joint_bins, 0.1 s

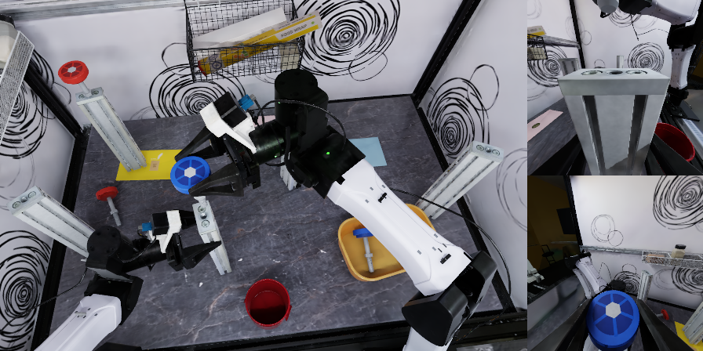R joints 39 109 113 -6 -76 0, 256 113 455, -43 90 -1, 90 43 -3, 58. L joints -9 66 20 48 64 -1, 249 116 242, 31 -95 2, -95 -31 0, 61. Camera 15 4 865, 50 1 -87, -1 -100 -1

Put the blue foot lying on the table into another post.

128 131 128 131 123 128 108 127 131 126 135 128 127 107
